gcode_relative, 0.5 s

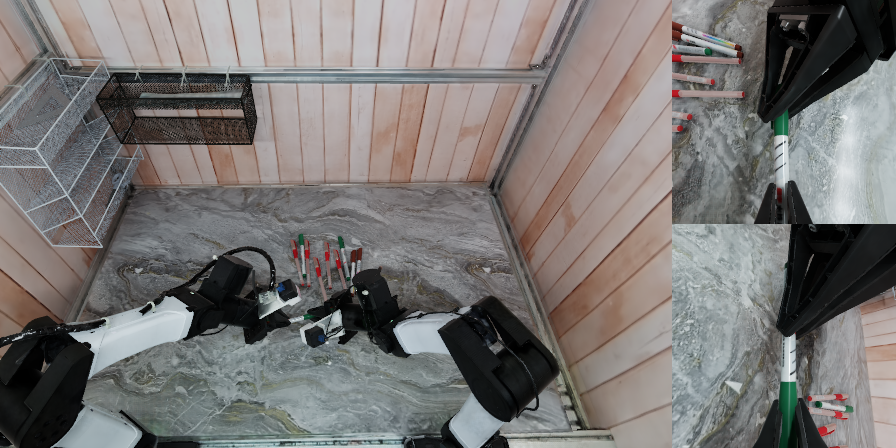R 275 -21 70, 31 81 -50, 67 19 72, 11. L 255 45 80, 17 -67 -72, -96 -26 2, 9. Camera -129 -61 878, 64 -1 -77, -2 -100 0

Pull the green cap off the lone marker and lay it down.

T1 G91 G1 X1.8 Y-4.6 Z0.1 A0.0 B0.2 C0.0 S0.0
T2 G91 G1 X0.4 Y0.8 Z-1.1 A0.0 B0.0 C0.0 S0.0
